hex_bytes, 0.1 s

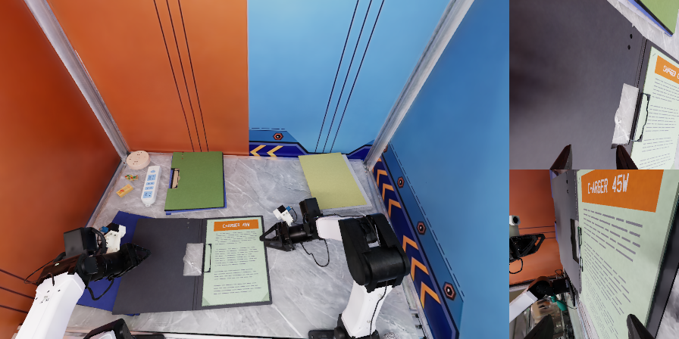R 48 777 346, -93 36 -7, 36 93 4, 55. L -337 735 278, 40 77 50, 78 -57 26, 33. Camera 835, 1 76 65, 100 -1 0

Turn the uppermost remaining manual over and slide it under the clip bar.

8078158378018017F467E84E75475977288E7CB954
